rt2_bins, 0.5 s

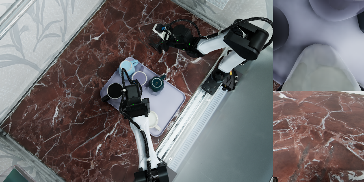R 379 -277 66, 88 7 -47, 13 -99 9, 94. L 252 70 82, 15 -19 -97, -77 -64 0, 77. Camera 167 168 1040, 12 -16 -98, -81 -58 -1

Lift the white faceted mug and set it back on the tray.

0 128 128 128 128 128 128 0 128 128 128 128 128 128 97
